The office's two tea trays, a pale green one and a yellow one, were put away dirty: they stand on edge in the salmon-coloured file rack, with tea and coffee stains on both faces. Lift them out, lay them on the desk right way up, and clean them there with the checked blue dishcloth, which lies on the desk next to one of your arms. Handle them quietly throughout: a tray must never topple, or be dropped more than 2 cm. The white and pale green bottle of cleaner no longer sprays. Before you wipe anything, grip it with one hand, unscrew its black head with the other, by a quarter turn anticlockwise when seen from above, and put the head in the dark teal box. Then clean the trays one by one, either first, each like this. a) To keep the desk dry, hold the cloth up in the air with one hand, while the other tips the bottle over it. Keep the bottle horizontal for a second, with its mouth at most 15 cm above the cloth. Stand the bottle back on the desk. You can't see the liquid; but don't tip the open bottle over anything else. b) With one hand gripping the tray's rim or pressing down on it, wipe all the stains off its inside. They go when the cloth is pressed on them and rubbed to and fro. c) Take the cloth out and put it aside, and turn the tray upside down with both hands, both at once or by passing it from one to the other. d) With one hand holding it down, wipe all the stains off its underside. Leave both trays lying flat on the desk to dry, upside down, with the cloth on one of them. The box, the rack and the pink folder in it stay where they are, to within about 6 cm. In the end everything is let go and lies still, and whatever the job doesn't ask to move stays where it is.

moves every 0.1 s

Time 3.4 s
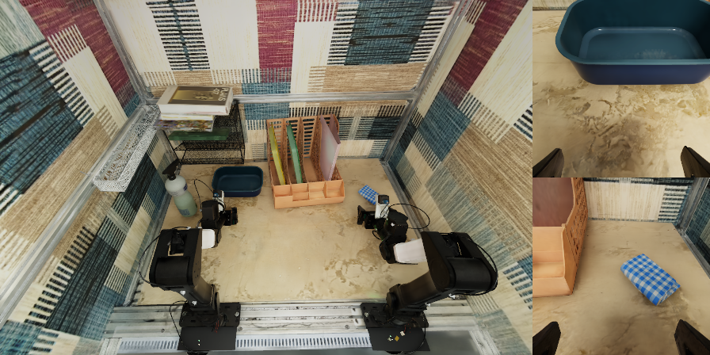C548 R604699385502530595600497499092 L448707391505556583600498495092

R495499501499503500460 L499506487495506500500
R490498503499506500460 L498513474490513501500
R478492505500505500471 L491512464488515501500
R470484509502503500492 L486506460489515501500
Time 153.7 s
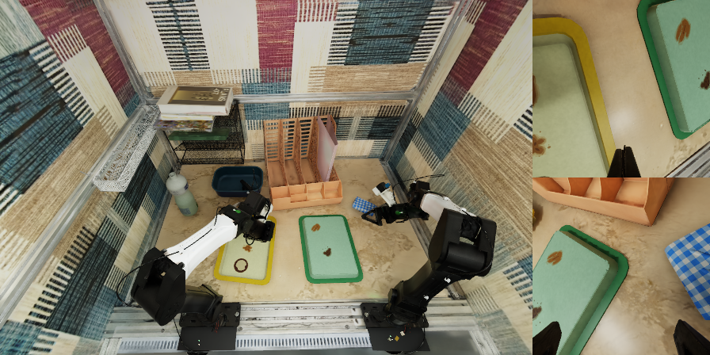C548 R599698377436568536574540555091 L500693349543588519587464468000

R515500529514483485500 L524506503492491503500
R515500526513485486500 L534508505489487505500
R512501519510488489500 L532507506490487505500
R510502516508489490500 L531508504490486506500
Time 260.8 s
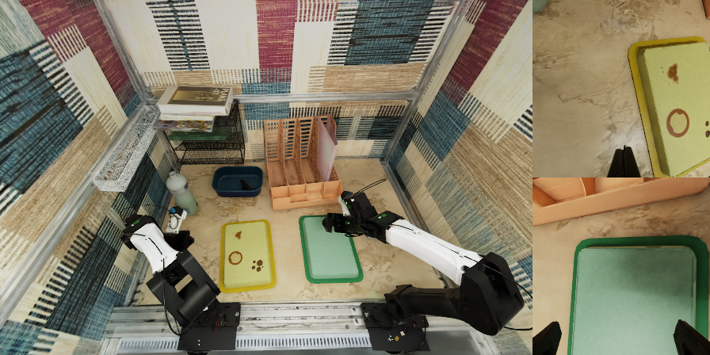C548 R563695364474582551596527506091 L429690344534585541594468488000

R553505503504504487500 L522517494482494503500
R553503504504504487500 L520518493482493503500
R552503505505503488500 L518517494483493504500
R536502503504502491500 L511514493487493504500
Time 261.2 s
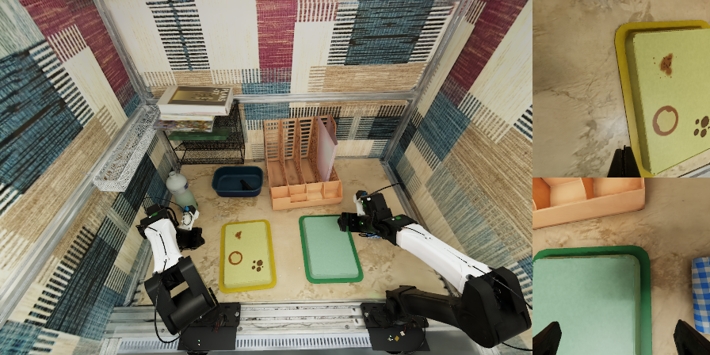C548 R579696366485581557599517501091 L437693344534590528594467494000

R535502503504502491500 L511514494487494504500
R537500505505502491500 L512516494486494504500
R544500506506503491500 L516517495485495504500
R536500504505503493500 L511516494487496503500
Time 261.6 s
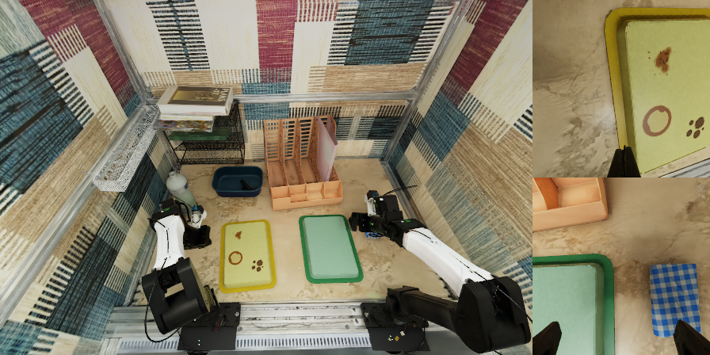C548 R591696368494579561600509498091 L443696344532593518594467499000

R528500503504501494500 L507515494487495504500
R523500503503500495500 L506513494489495504500
R523500503503501495500 L506512495490496504500
R520500502503501496500 L505510495492497504500
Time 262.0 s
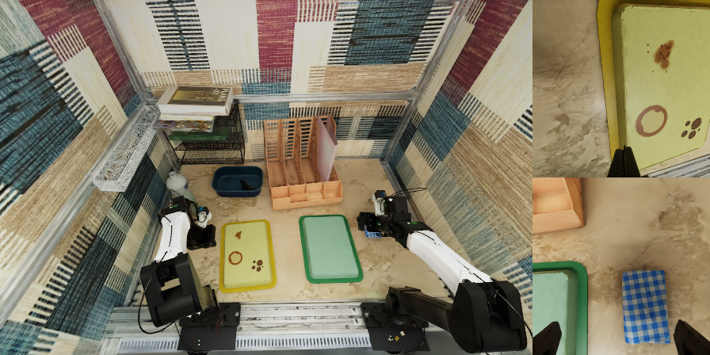C548 R598697369499577564600504496091 L446698344532594510594467505000

R516500501502501497500 L502509496493497504500
R513499501 L501509496493498504500
R512499501501501498500 L501508497494499504500
R510500500 L500507497495499504500
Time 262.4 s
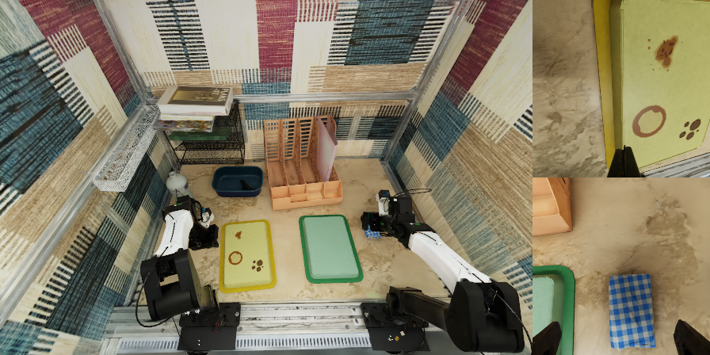C548 R602696370502575566600501495091 L448700344532595506594468508000

R510501500501501499500 L500505498496499504500
R511502499501501499500 L500505498496499504500
R508502498 L499505498497500504500
R505501498 L498504498498500504500
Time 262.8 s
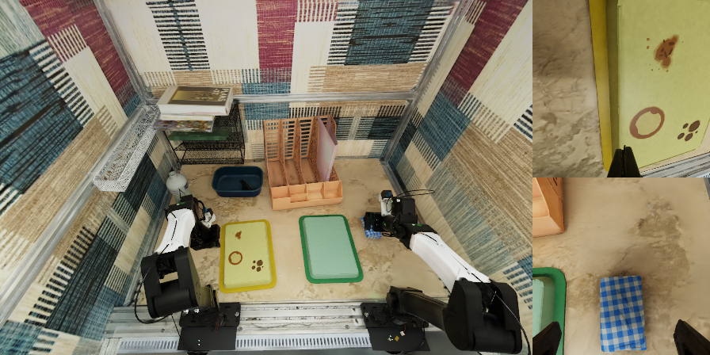C548 R605697370504574567600500495091 L449701344532595504594468510000

R502500499 L496503499498500504500
R502500498 L496502499499500504500
R502501498 L496502499499500504500
R502501498 L496502499499500504500
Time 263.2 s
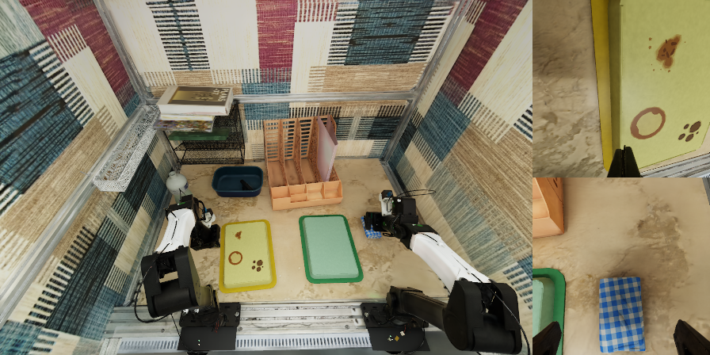C548 R605697370504574567600500495091 L449701344531595503595469510000

R501501498 L496502499499500504500
L497501499
hold
R500501499
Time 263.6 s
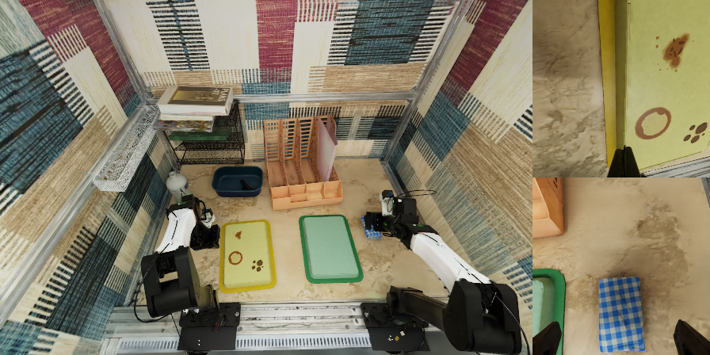C548 R605696370503574567600500495091 L448701343528596502595472511000

R500502499
R500502498
R500502499
R500502499
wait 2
R499506503502497499500
R499511507505495499500
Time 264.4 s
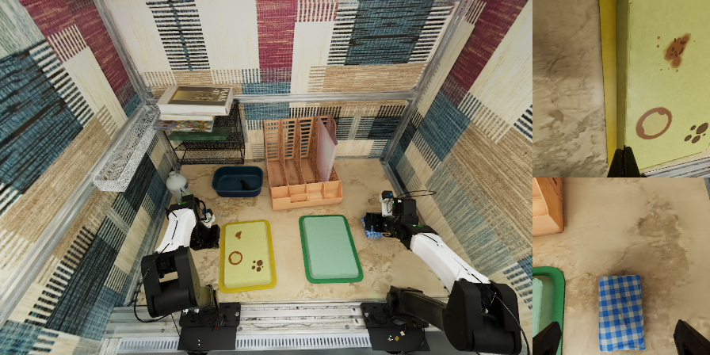C548 R605698369503574567600500496091 L448702343528596502596472511000

R500524506504494499500
R501532505503495499500
R500521506503496499500
R500518507504497500500
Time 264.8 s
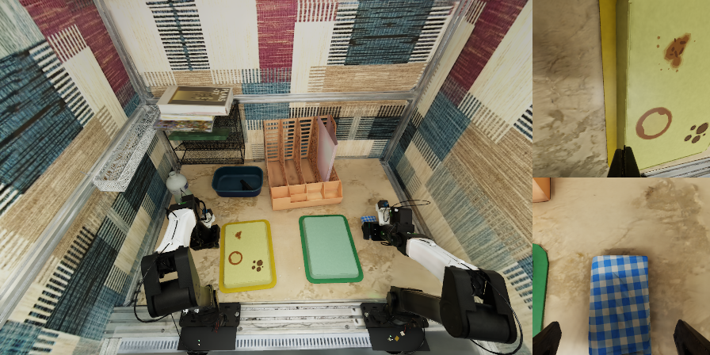C548 R606709367501576565600500499091 L448702343528596502596472511000

R500515510505498500500
R500520507504499500500
R499521505
R500508508504499499500
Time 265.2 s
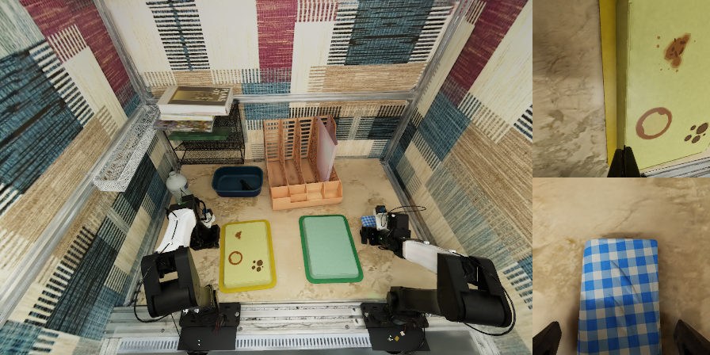C548 R606718366500577563600501500091 L448702343528596502596472511000

R500499511505499499500
R500493511505500499500
R500494509504500500500
R500496507503500500500
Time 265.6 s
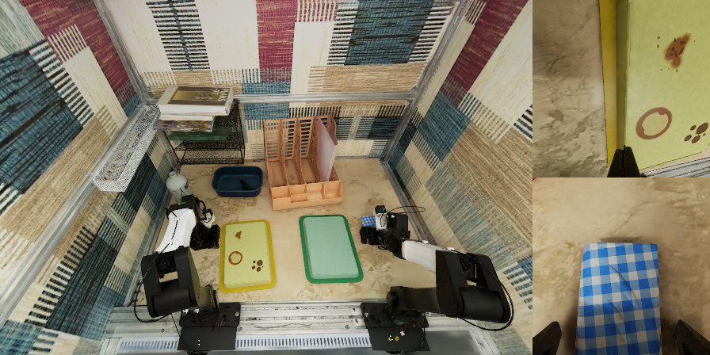C548 R606718367500576565600500500091 L448701343528596502596472511000

R500496506
R499497505
R499498504
R499499503501500500460
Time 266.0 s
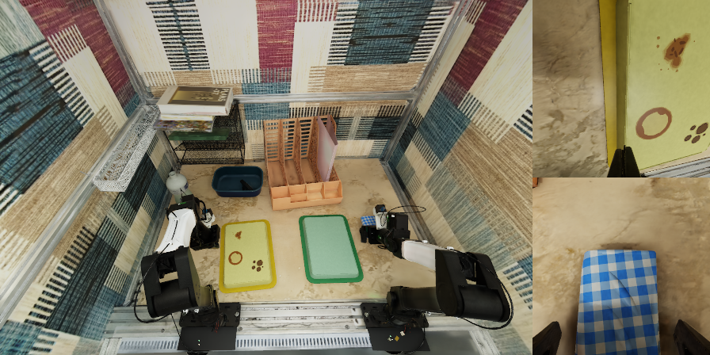C548 R606717368500575567600500500082 L448701343527596502596472511000

R500499502500500500460
R501498501500500500460
R501499501500500500460
R500498501500500500460
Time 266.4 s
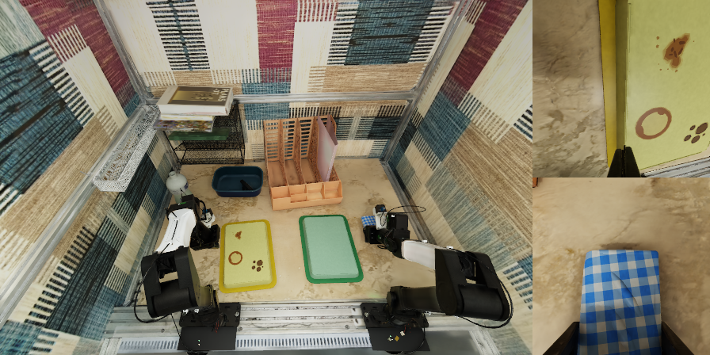C548 R606717368500575567600500500059 L448701343528596502595472511000

R499498501500500500460
R499498496497500500490
R499498491494500501490
R494489487493498501490
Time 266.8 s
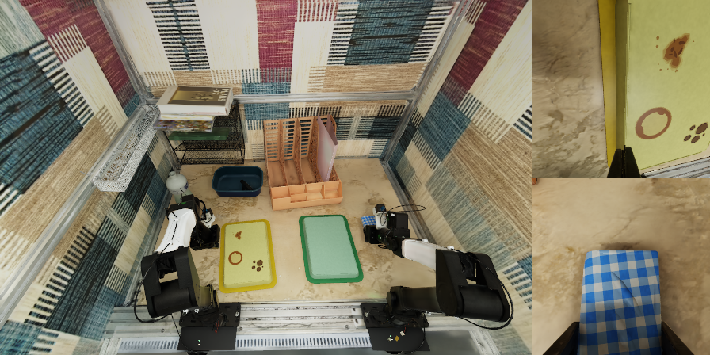C548 R606717368500576565600500500059 L448701343528596502595472511000

R489480485493497501490
R479473489496493501490
R470472491498489500490
R471479491498489500490
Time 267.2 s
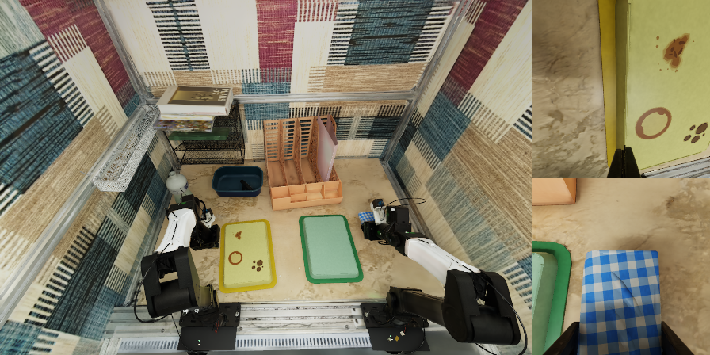C548 R599707367494576565600500508059 L448701343528596502595472511000

R467484490498488500490
R465486490498487500490
R461486491499486500490
R460485492500486500490
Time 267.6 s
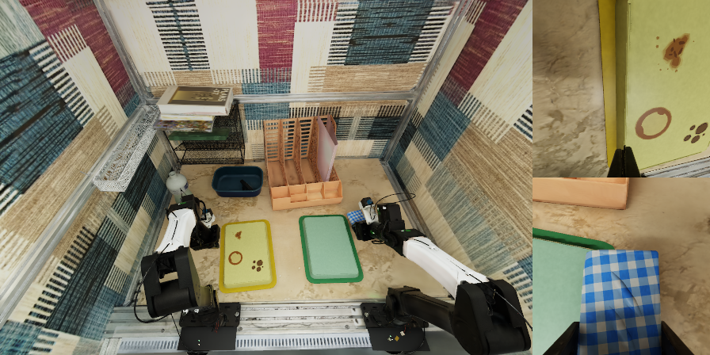C548 R587702366484576563597501524059 L448701343528596502595472511000

R460484492501486501490
R459484492501486501490
R473488494500491500490
R472488495501490500490
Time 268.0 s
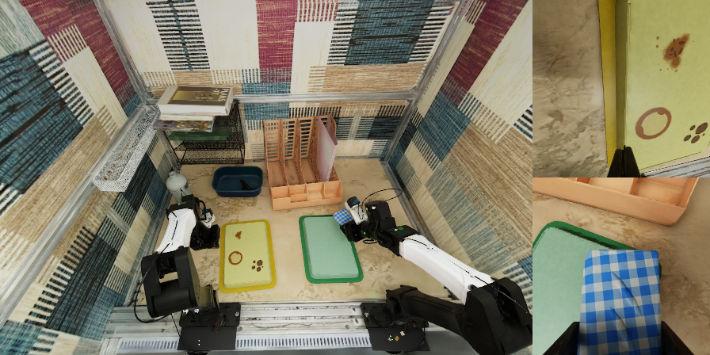C548 R574697364473575560592501539059 L448701343528596502595472511000

R470489495501489500490
R461489494501486500490
R472493496500490500490
R471495497500490500490
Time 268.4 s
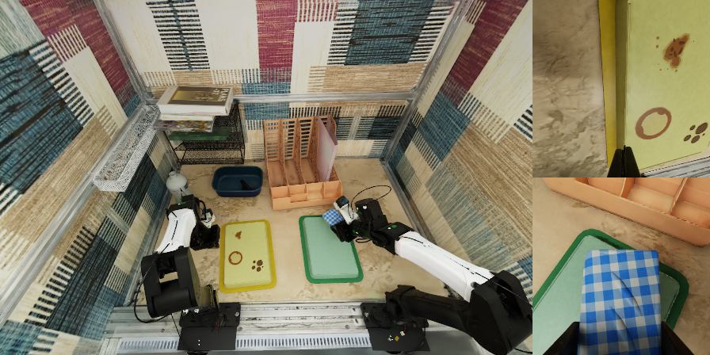C548 R564694363465574557586501551059 L448701343528596502595472511000

R468495496501488500490
R458494495501485500490
R455493495502483501490 L500503503501500500500
R453493496503483501490 L500506505502500500500
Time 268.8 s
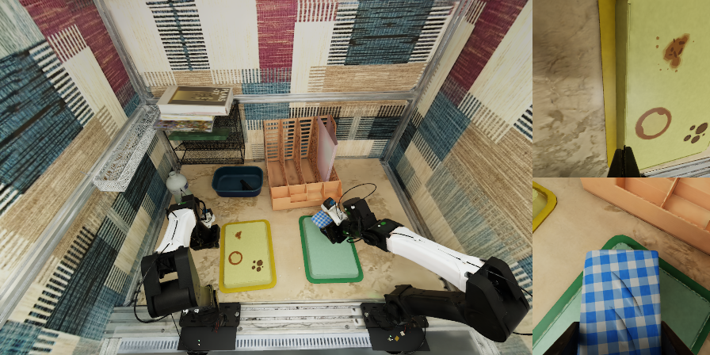C548 R552694361458575551578501563059 L448701344528596503596472510000

R454493496503482502490 L499508508503500500500
R452494495503482502490 L500514507503500500500
R452494495503482502490 L500520506502500500500
R452495494503482502490 L501524504501500500500
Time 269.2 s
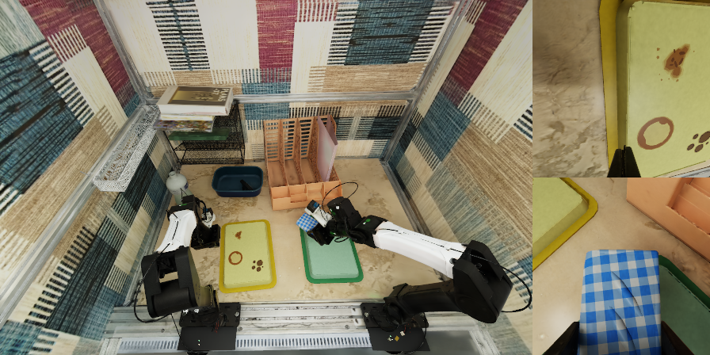C548 R538694359449575542565501576059 L448704345527596506596472509000

R452496493503481501490 L501526502
R452497493502481501490 L502527500499500500500
R452497492502481501490 L502528497497500499500
R452499492502481502490 L501526497497500499500
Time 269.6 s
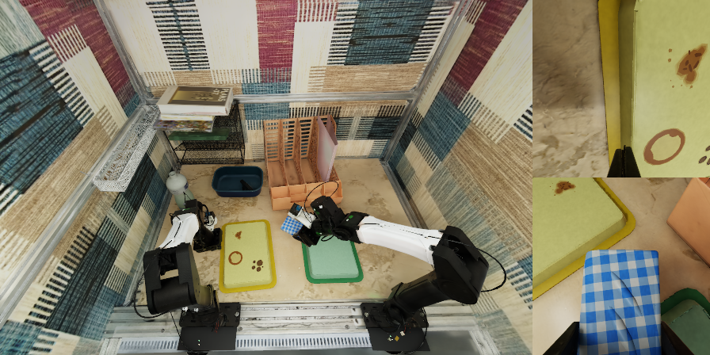C548 R523695357443575533550501586059 L449710345527596506596472508000

R452500491502480502490 L501524497
R452501490501480501490 L501523497
R451501490501480501490 L501521496497500499500
R451501489501480501490 L501520495497500499500
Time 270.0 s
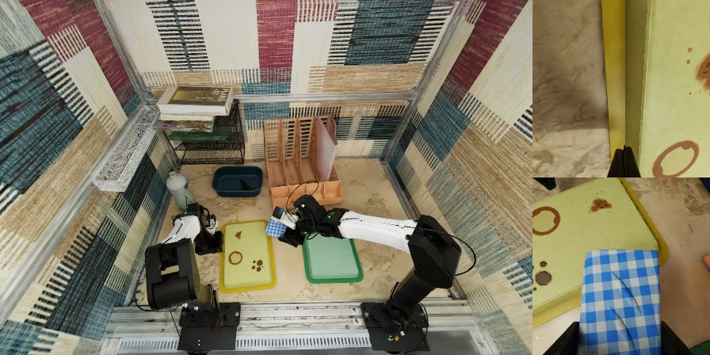C548 R508695356437574523534500594059 L449714345528596505596472509000

R453504487500480500490 L501519495496499499500
R470505488499485500490 L501516494497499499500
R471507487499485499490 L501514494497500499500
R469509486499484499490 L501513493497500500500
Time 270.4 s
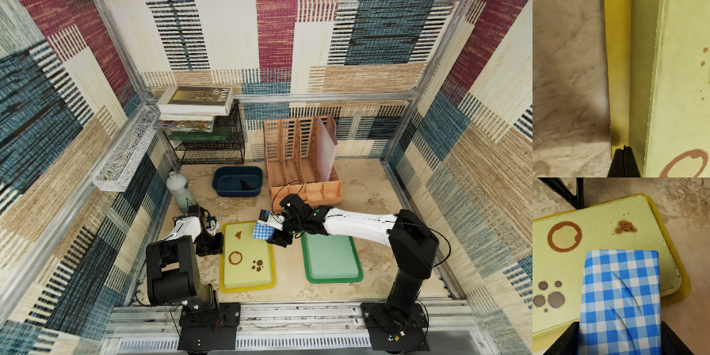C548 R498696354434574515521499598059 L449717345528596505596472509000

R460509487499482499490 L501513493496500499500
R469509486499485499490 L501512492496499499500
R476509486498486498490 L501512492496500499500
R481508487498488498490 L501511492497500500500
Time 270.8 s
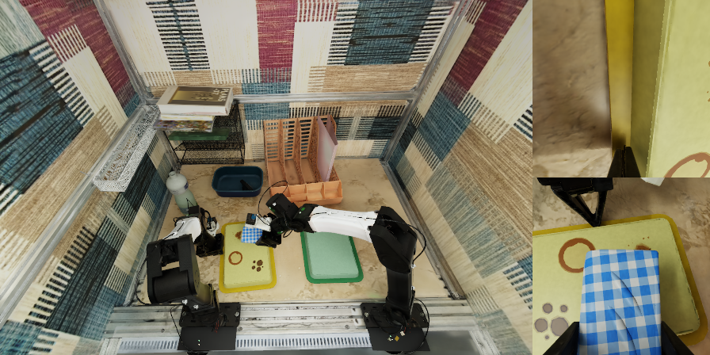C548 R486697353432573506507498600059 L449718344528596505596472509000

R479507489498489499490 L501511493497500500500
R482509488498490498490 L500511493497499500500
R486509487498491498490 L500510493497499499500
R489508488498492498490 L500510493496500499500
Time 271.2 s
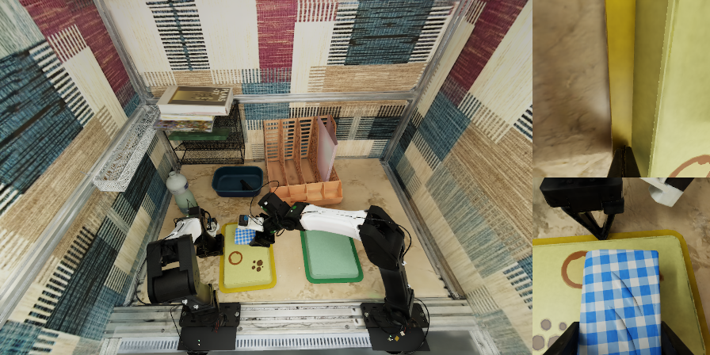C548 R480698352432573501500498600059 L449719344528596505596472509000

R491508489498492498490 L500509493496500499500
R491507490497493498490 L501509493496500499500
R491508490497493498490 L501509494497500500500
R492508489497493498490 L501509494497500500500
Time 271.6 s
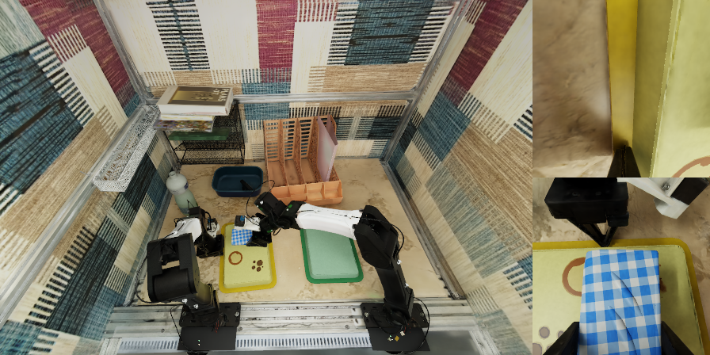C548 R476698352432573499495498600059 L449719344528596504596472509000

R495509489497494498490 L500508494
R497508489497495498490 L500508494
R499507490498496499490 L500508494
R499507491498497499490 L500508494
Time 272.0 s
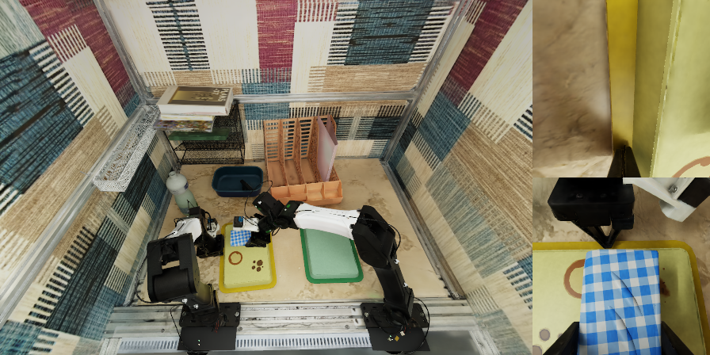C548 R476698352432574497493498600059 L449719344528596504596472509000

R499507491498497499490 L500508494
R499506491498497499490 L500508494
R500506492498497499490 L500508494
R501506494 L500508494
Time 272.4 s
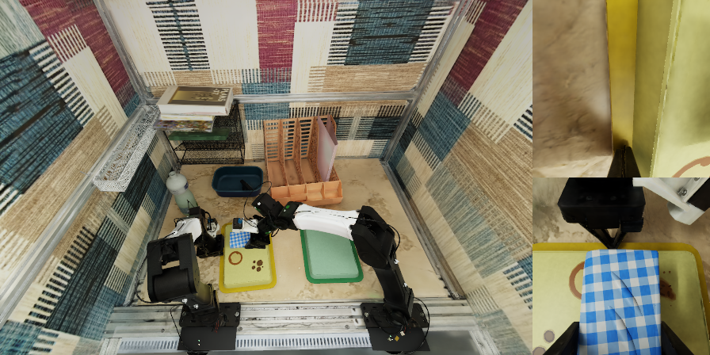C548 R475699350432573495491499600059 L449719344528596504596472509000

R502505497 L500508494
R502504499 L500508494
R502503499 L500508494
R502503500 L500508494
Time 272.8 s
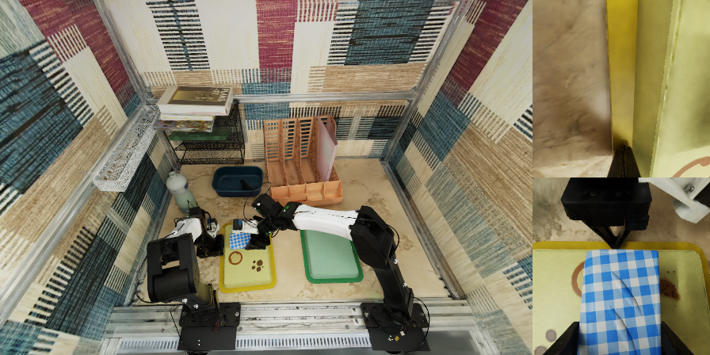C548 R475699349433574494490500600059 L449719344528596504596472509000

R501502500 L500508494
L500507494
L500508494
L500508494
R498505501501501502490 L500508494
R496509502503500505490 L500508494
R499520497502501504490 L500508494
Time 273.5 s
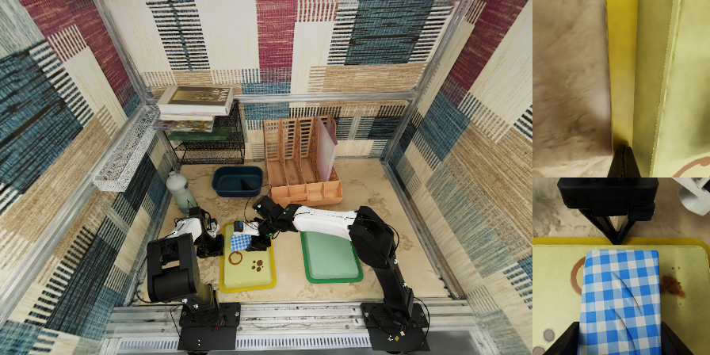C548 R476703349433574493490500600059 L449719344528596504596472509000

R501525493502501503490 L500508494
R500522489502501503490 L500508494
R498517487503501504490 L500508494
R498511483503503504490 L500508494
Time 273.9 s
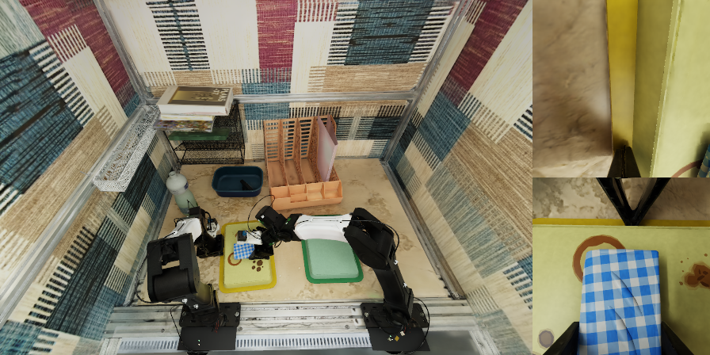C548 R478711345432573493489500599059 L449719344528596504596472509000

R505516475502504500490 L500508494
R508517463500503497490 L500507494
R510518451497501495490 L500508494
R513516450495499494490 L500508494
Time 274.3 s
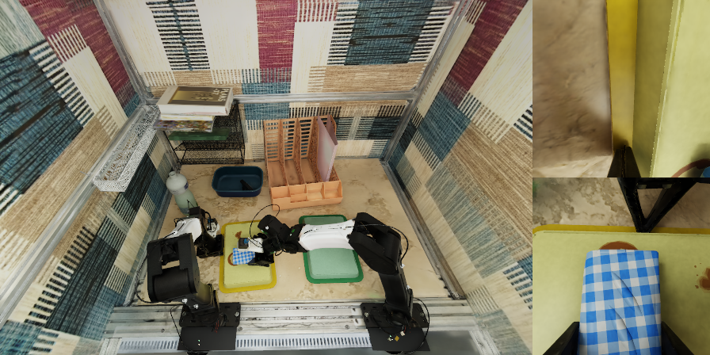C548 R477711338428569498492494599059 L449719344528596504596472509000

R517516455494498492490 L500508494
R517516473494498491490 L500508494
R516516487494497490490 L501508494
R514520503494498489490 L500508494
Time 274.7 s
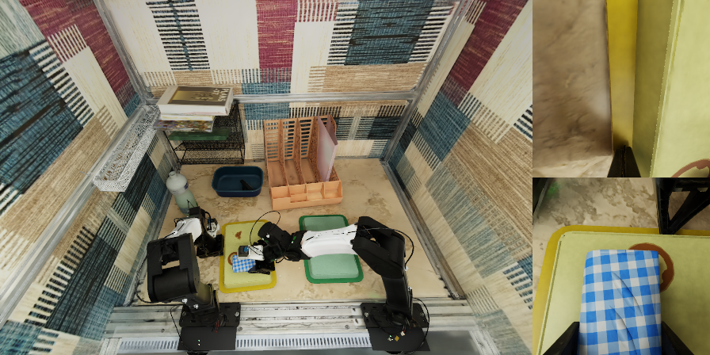C548 R478711332428569496490495599059 L449719344528596504596472509000

R512523516495498488490 L500508494
R510526527495499488490 L500508494
R509529535497500489490 L500507494
R509527540501504491490 L500507494
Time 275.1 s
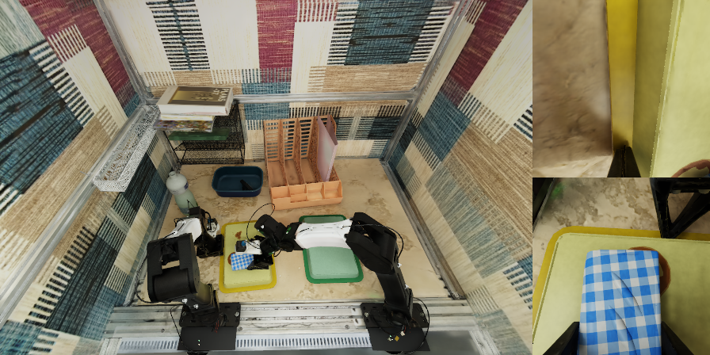C548 R476711336430570487483502598059 L449719344528596504596472509000

R511524540502506492490 L500508494
R513520527503509493490 L500508494
R512516518503511494490 L500508494
R514515500503512494490 L500508494
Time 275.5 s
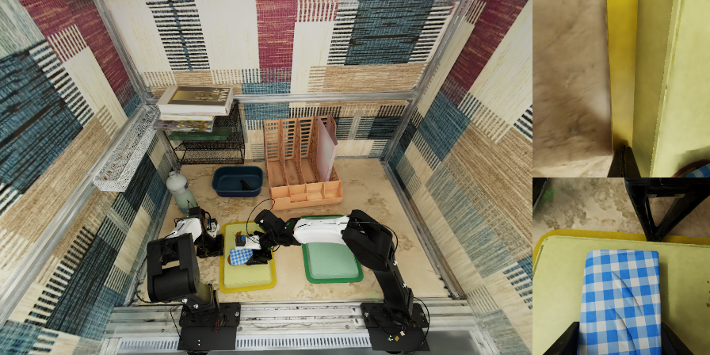C548 R475711339428569486483502599059 L449719344528596504596472509000

R516514485503512495490 L500508494
R517513486503511493490 L500508494
R525517477500507486490 L500508494
R531521469497503480490 L500508494
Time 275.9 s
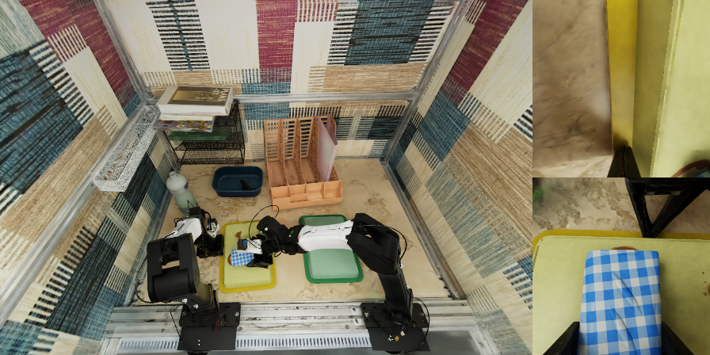C548 R476711338427568496491495599059 L449719344528596504596472509000

R531521470495502481490 L500508494
R531520474494500479490 L500508494
R530519482494498478490 L500507494
R524515500495497480490 L500508494
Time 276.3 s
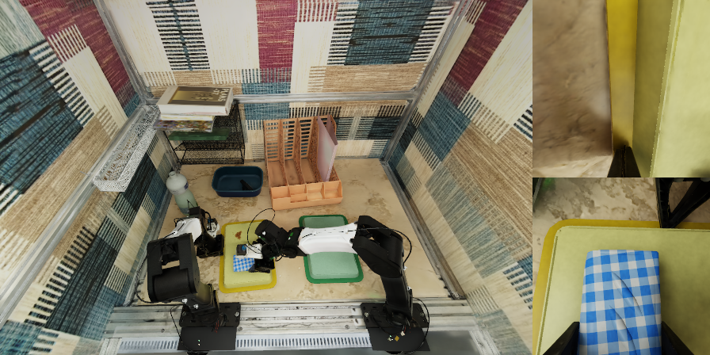C548 R479711333434575495489497599059 L449719344528596504596472509000

R518513516496497483490 L500508494
R514513520497497487490 L500508494
R513515531498500489490 L500507494
R513517542500502489490 L500508494
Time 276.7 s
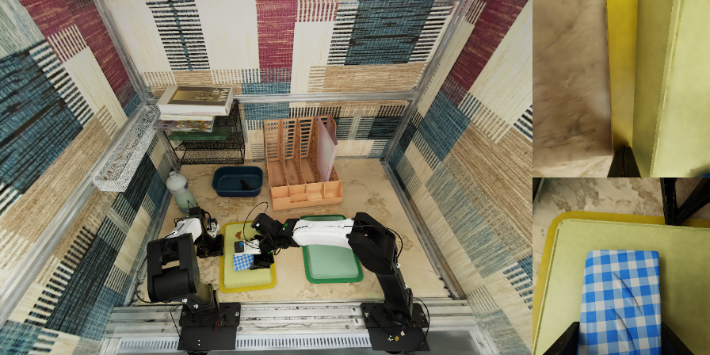C548 R478711336440579488482502598059 L449719344528596504596472509000

R513518546501504489490 L500508494
R514517551501504490490 L500507494
R516517552502504491490 L500507494
R516517547502504491490 L500508494
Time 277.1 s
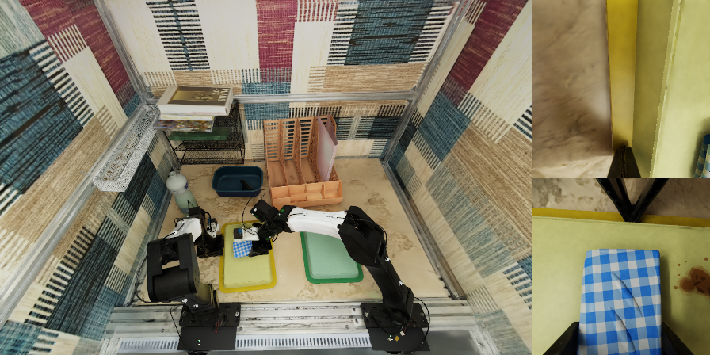C548 R477711349440579487482503598059 L449719344528596504596472509000

R517516548501505492490 L500508494
R518514550501505492490 L500507494
R519514545500505492490 L500508494
R519512548501505492490 L500508494
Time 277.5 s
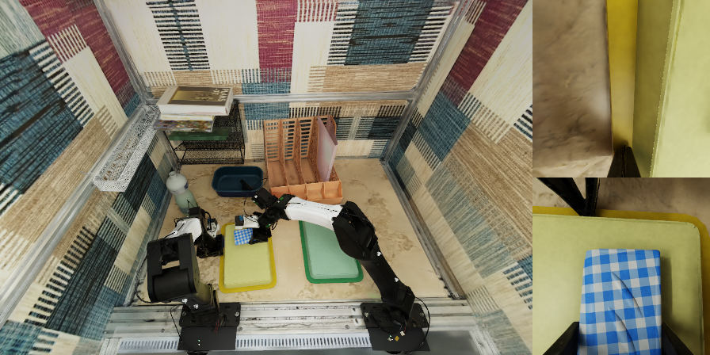C548 R477711361440579487483503599059 L449719344528596504596472509000

R517511547501505492490 L500508494
R514511537501505492490 L500508494
R509508531503506495490 L500508494
R503504525504507498490 L500508494
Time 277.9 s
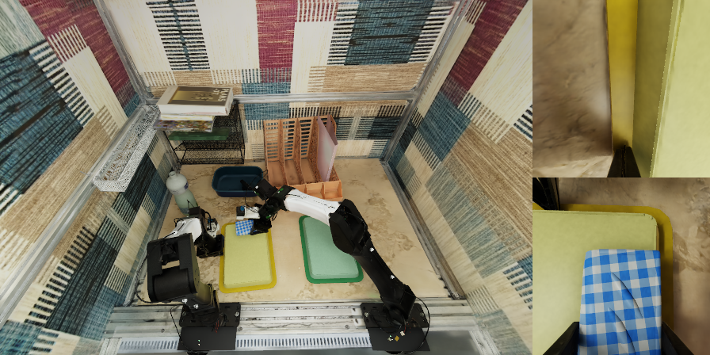C548 R477711370440579488485503599059 L449719344528596504596472509000

R500502512506507500490 L500507494
R498500501507508501490 L500507494
R503503485506507499490 L500507494
R508506474504507496490 L500507494
